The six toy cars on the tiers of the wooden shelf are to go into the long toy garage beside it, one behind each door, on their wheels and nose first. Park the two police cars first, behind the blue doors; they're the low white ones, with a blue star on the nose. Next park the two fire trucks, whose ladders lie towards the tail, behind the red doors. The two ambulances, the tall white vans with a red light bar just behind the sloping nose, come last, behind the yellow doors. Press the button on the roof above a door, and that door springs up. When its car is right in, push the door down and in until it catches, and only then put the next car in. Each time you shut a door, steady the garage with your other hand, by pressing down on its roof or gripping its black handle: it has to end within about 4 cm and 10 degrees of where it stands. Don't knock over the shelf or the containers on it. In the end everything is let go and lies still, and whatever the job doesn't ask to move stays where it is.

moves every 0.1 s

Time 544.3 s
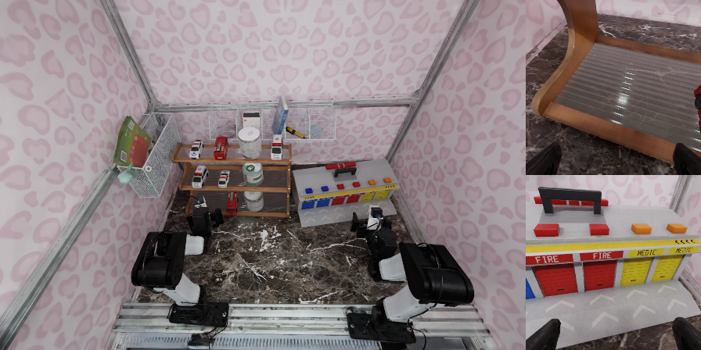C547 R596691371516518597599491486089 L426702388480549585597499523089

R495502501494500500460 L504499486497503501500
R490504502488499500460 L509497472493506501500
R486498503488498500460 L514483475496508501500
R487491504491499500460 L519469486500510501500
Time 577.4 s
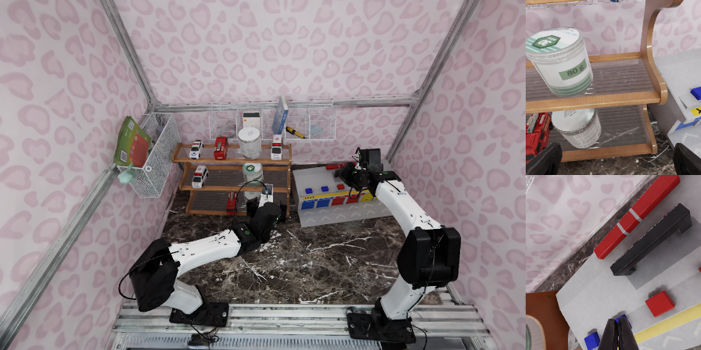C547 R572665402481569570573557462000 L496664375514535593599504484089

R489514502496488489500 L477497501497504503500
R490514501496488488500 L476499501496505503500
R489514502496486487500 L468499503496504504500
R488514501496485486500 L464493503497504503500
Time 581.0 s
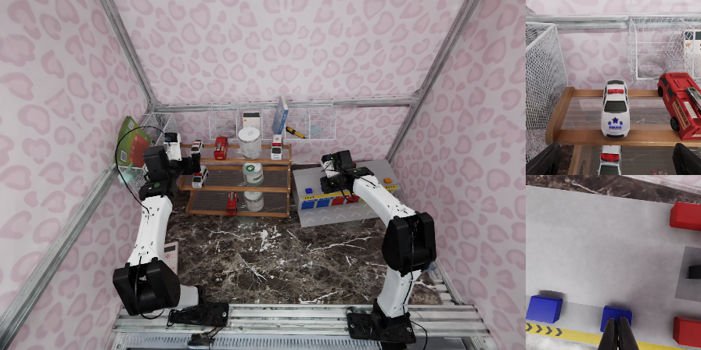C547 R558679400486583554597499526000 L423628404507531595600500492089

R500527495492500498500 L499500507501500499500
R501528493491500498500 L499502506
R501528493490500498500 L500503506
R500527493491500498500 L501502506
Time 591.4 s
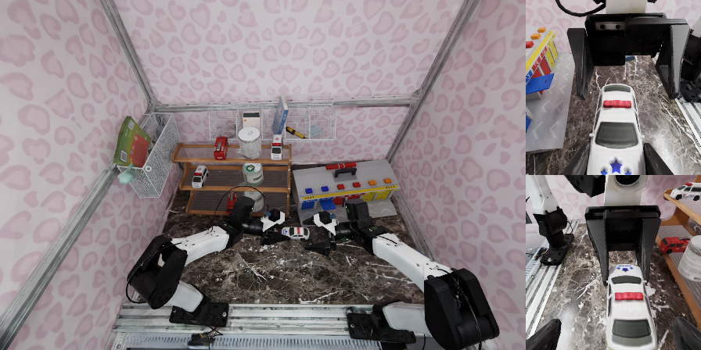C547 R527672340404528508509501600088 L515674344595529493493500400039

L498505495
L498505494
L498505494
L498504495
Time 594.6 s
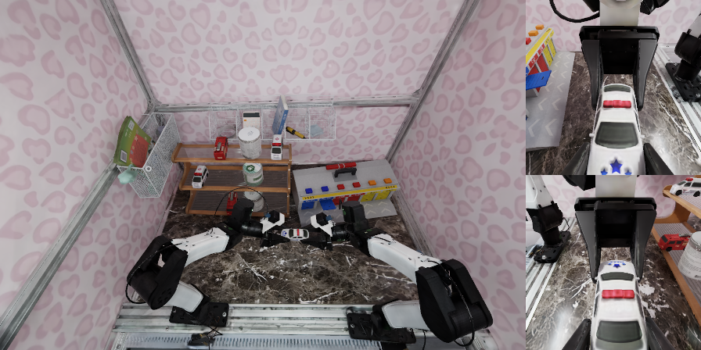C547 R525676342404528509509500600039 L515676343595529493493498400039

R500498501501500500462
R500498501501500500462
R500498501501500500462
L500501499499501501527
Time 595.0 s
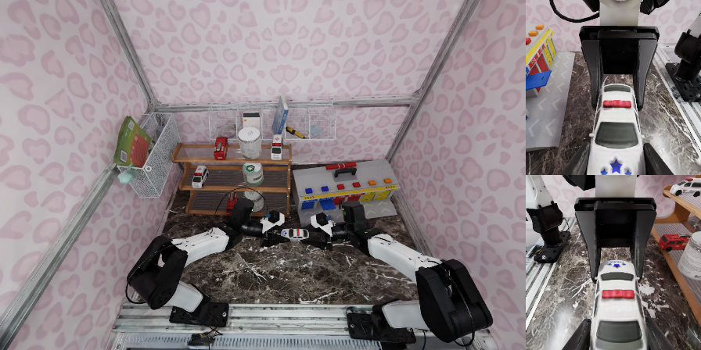C547 R525676342404528509509500600039 L515676343595529493493498400040

R500498501 L500501499499501501527
L500501499499501501524
hold
L500499502
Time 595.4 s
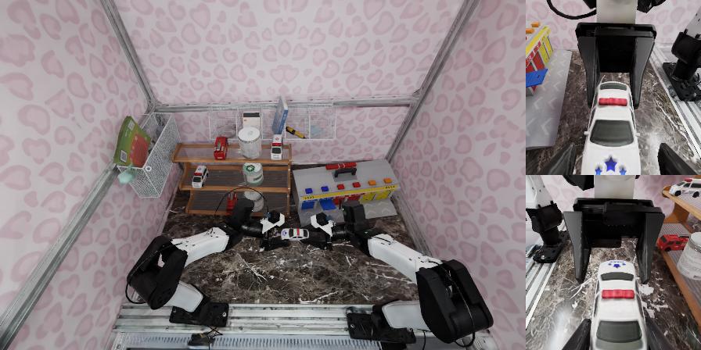C547 R525676342404528509509500600039 L515676342595529491492496400065

L500499502
R506492502502500501490 L486498497500502500500
R512484503504500502490 L471496493499504501500
R512483502504499502490 L472496492499504501500
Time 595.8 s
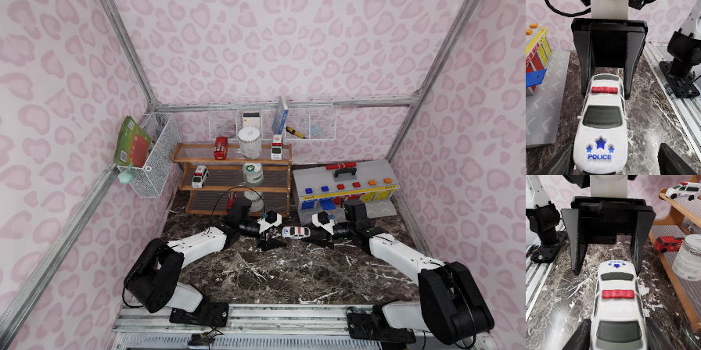C547 R527674344405528512511497599039 L511674341595530490490498401065

R513493502501504502490 L470492502499500501500
R513506502498508501490 L472490511499496500500
R513513502496510500490 L474490516499494500500
R516518505496516501490 L479495516498488502460
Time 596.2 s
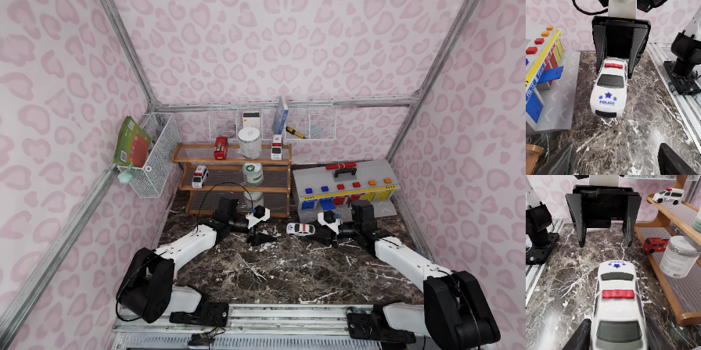C547 R530673344405526517516495598039 L503671345595529494494499400065

R517518508497522502490 L486501513497484505460
R520520510497527502490 L491505516495478506460
R521516514498529502490 L492509520494474508474
R522515518500531502490 L494509525494472508485
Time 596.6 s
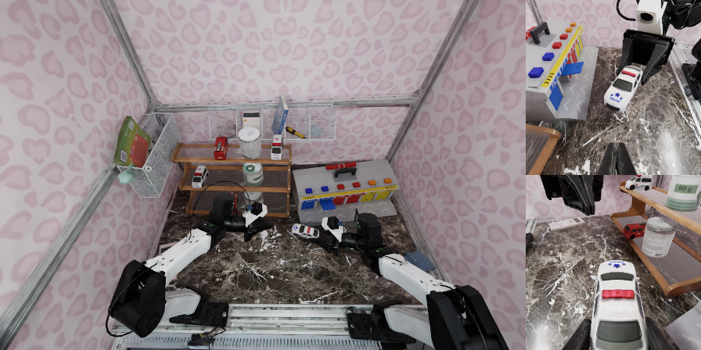C547 R536680345412527539540498592039 L500668349594533510511499401000

R523517518500532501490 L495505528495471507500
R524518518500532501490 L495500530496470506500
R524515517501532502490 L494496532496470506500
R526514517501532503490 L493496532497469506500
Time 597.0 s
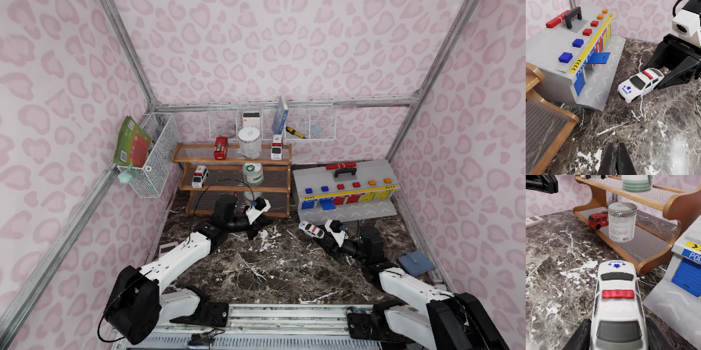C547 R541686348425529559561499579039 L500668353588539527531497405000

R527513516502533503490 L492495532497469506500
R528512516502533503490 L491501531496469507500
R529512516502534503490 L490505531495469507500
R531514516502534504490 L493504528496472506500
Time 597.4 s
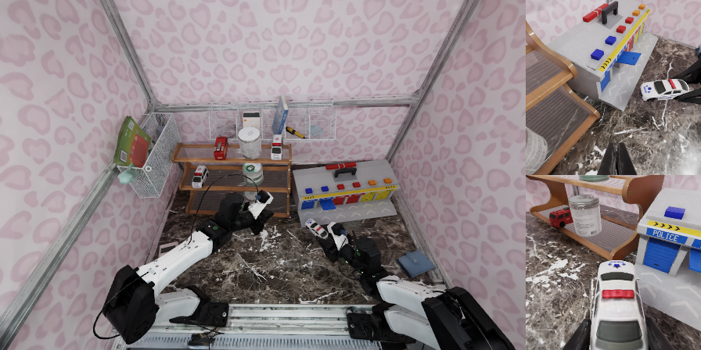C547 R547692351446529579582499557039 L501666360575545548555498416000

R532514515502535504490 L496504525496476506500
R533514515502535503490 L495506518497482504500
R532512515503535502490 L493506514499488503500
R521502520505529503490 L492507510499491502500
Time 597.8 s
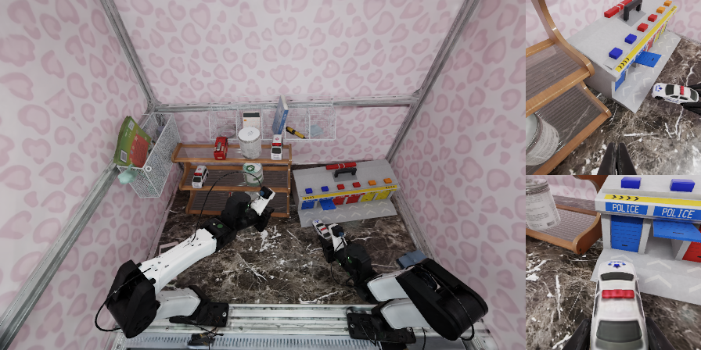C547 R552700354470533589595499532039 L501666364567549556564499424000

R509495523507523505490 L494506508499494501500
R512492532508516504490 L495506507499494501500
R517495536508511503490 L496506506499495501500
R522502530505507500490 L496506505500496501500
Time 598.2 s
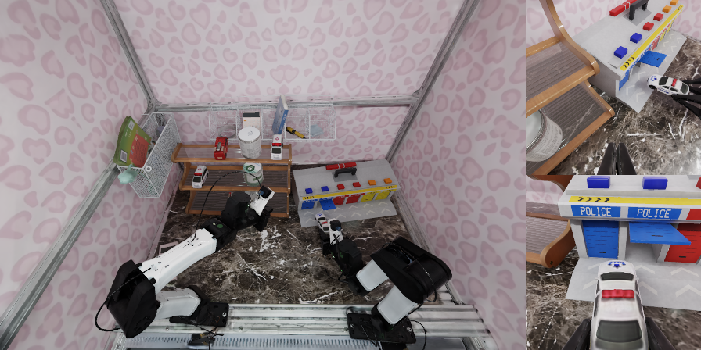C547 R555702363484531594598499517039 L500666365565549558567500426000

R518502523504504500490 L498505504
R510499519504501500490 L499504502
R508498517503500500490 L500503501
R507500514502501500490
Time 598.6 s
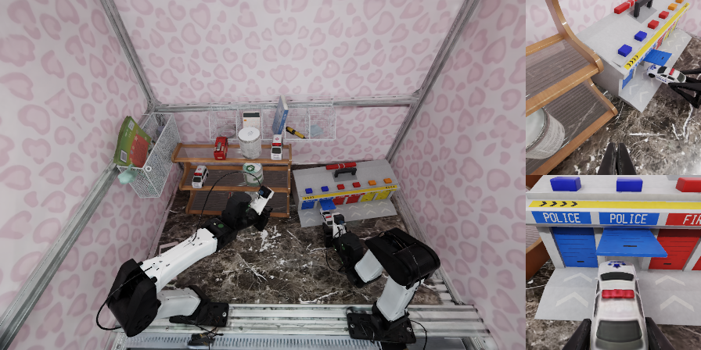C547 R560702369488528595599499513039 L499667366563550559568500427000

R506502510
R504505507
R505508501
R504508497499501499490
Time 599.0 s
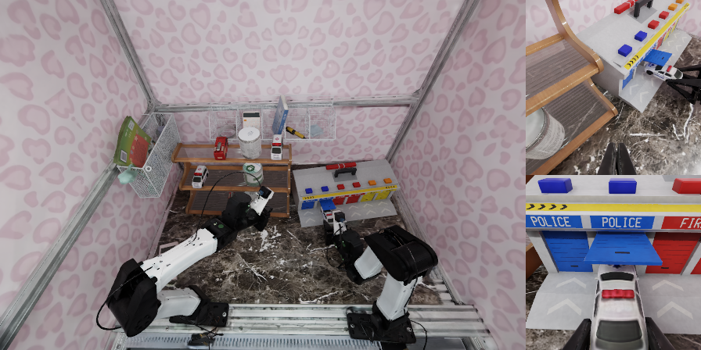C547 R561703372488529595599499513039 L499667366564549559568500427000

R504508494
R504508492498502500490
R505508492
R505508493
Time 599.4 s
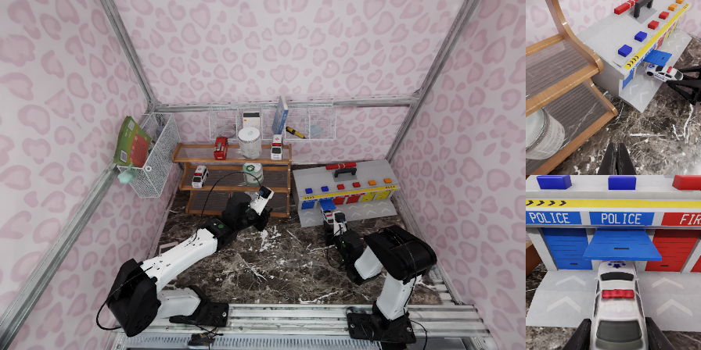C547 R561704371488529595599499513039 L499667366564549559568500427000

R504507494
R504507494
R504507494
R504507494
R504506496
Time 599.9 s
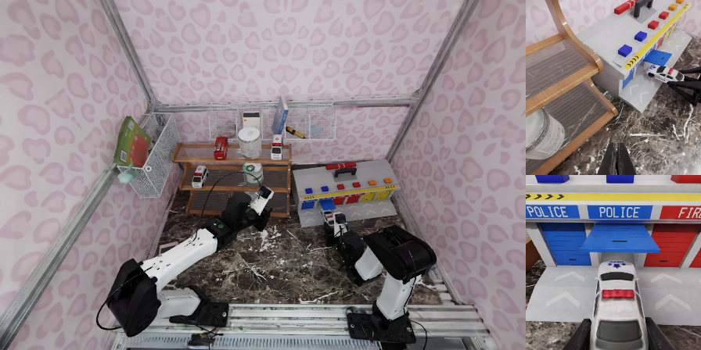C547 R562705370488530595599499512039 L499667366564549559568500427000

R502503498
hold
hold
hold
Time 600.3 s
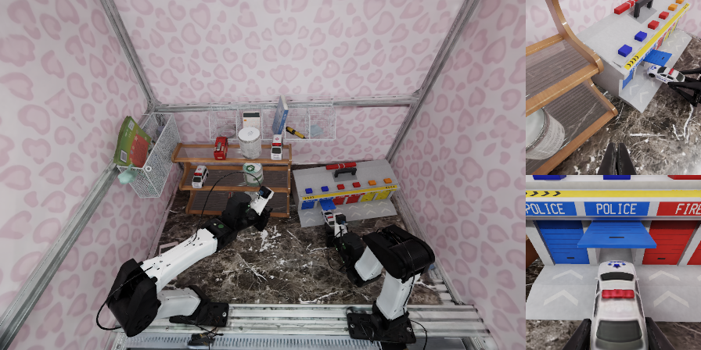C547 R562705370489530595599499511039 L499667366564549559568500427000

hold
hold
hold
R498507508501501500490
R496512517502502500490
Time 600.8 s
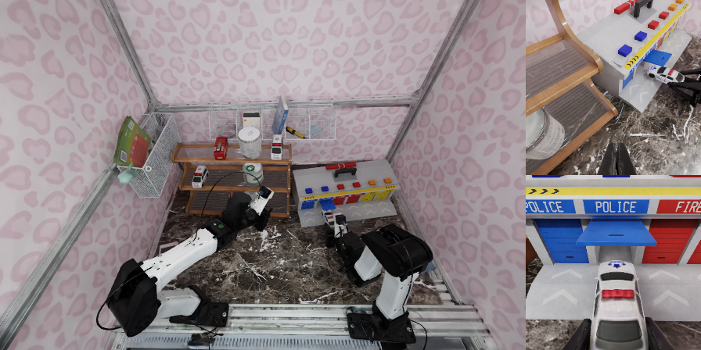C547 R562707370490531595599499511039 L499667366564549559568500427000

R496509517
R497496514504501501490
R499492507503500501490
R499493505
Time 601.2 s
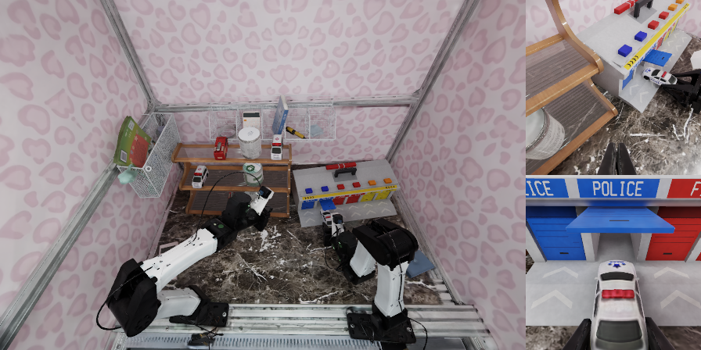C547 R561710373491531595599498510039 L499667366564549559568500427000

R497498516500499500490
R496502528498498499490
R494504536498497499490
R496510536497498498490
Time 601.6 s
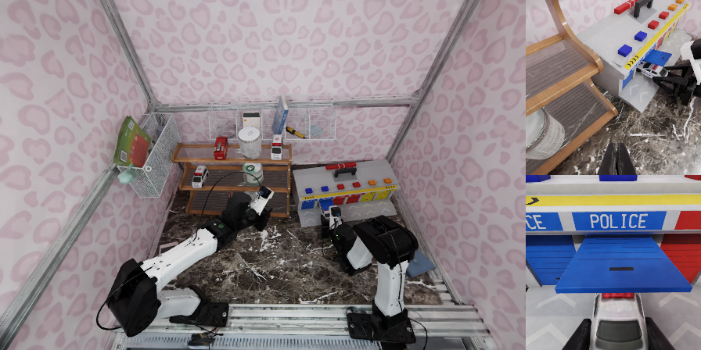C547 R560707382491527596600500509039 L499667366564549559568500427000

R497515529495498497490
R497516524495498497490
R498512516496498498518
R499511509497498498518
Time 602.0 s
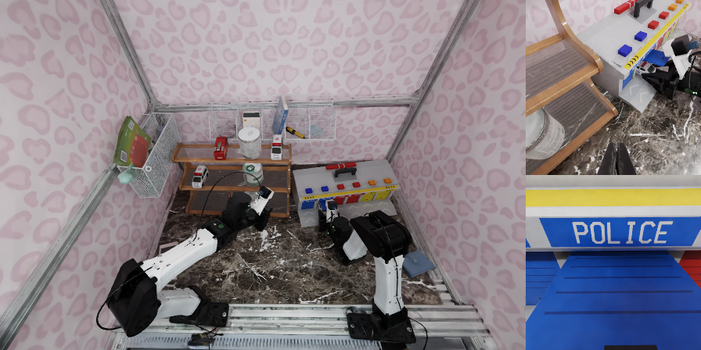C547 R559709389491528596600499509047 L499667366564549559568500427000

R500507498497498498517
R501505491497498498500
R502501484499498498500
R502496478500498499500
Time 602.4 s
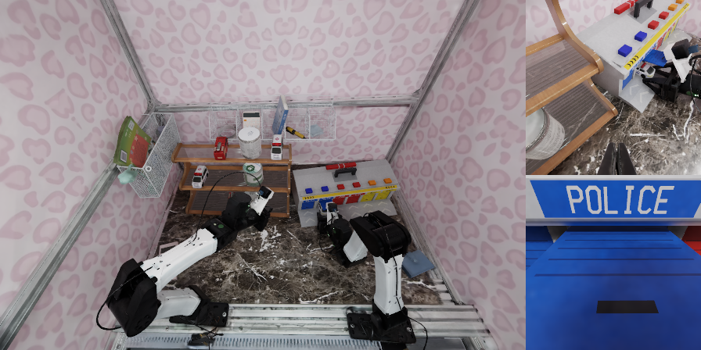C547 R560712386492531595600498509056 L499667366564549559568500427000

R502487478503498500500
R502483479505499500500
R500487486505498500460
R499495490504499499460
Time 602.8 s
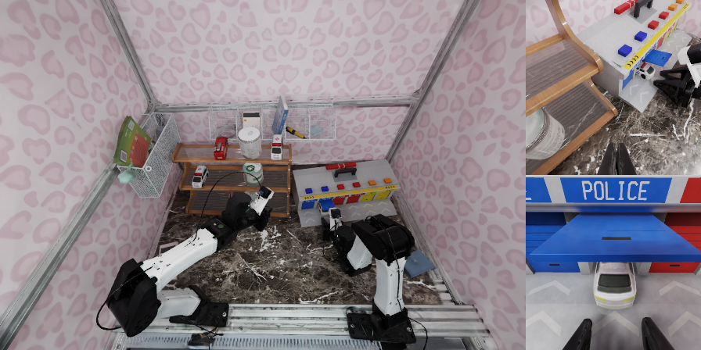C547 R561711379491530595599499510027 L499667366564549559568500427000

R499496499504499499474 L512494507500497499500
R499498503503499499495 L524489515501493498500
R499501504 L528484518502492497500
R499503509 L534478519503492496500
